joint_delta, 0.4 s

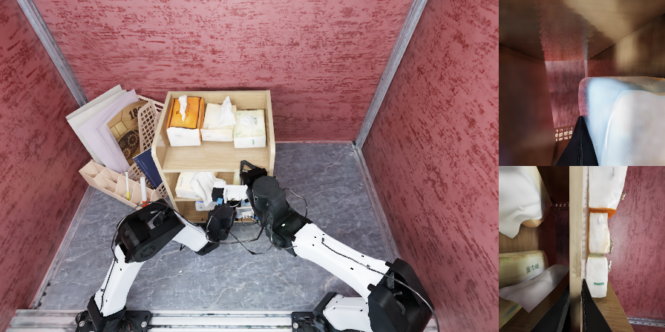R joints 43 71 48 18 22 -87, 348 -69 318, 93 35 -9, 8 3 100, 14. L joints -49 128 57 60 -34 83, 417 -35 81, 95 -25 -17, -17 3 -98, 0. Camera -139 -87 905, 64 1 -77, 1 -100 0

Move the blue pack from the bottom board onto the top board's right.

R500500500500500500496 L508495494448518487500
